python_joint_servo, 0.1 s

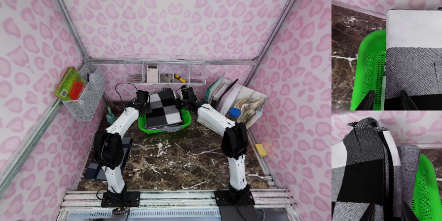R joints 28 121 110 -29 3 23, 527 -28 196, 69 32 -65, 18 -94 -27, 34. L joints -16 107 92 -36 -10 -27, 490 196 177, 64 -1 -77, 20 -97 17, 35. Camera -122 60 882, 65 0 -76, -1 -100 -1
right.servo_j([0.492, 2.118, 1.919, -0.502, 0.048, 0.405])
right.gripper.move(0.034)
left.servo_j([-0.274, 1.860, 1.606, -0.630, -0.171, -0.471])
left.gripper.move(0.035)

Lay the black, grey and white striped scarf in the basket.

right.servo_j([0.492, 2.131, 1.916, -0.513, 0.065, 0.401])
right.gripper.move(0.036)
left.servo_j([-0.291, 1.878, 1.613, -0.576, -0.091, -0.480])
left.gripper.move(0.036)
